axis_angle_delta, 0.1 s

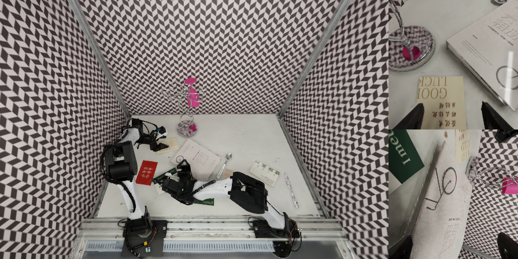R 273 122 71, 91 1 -41, 41 8 91, 92. L 435 249 93, 26 -75 -61, -96 -28 -6, 67. Camera -108 61 881, 63 1 -78, 0 -100 -1

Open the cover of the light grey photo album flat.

right position: 0.4 0.5 -0.6; rotation: 0.99 0.14 -0.10 3.1; gripper: 9.3
left position: 0.0 0.0 0.0; rotation: 0.75 0.25 0.61 0.1; gripper: 6.7
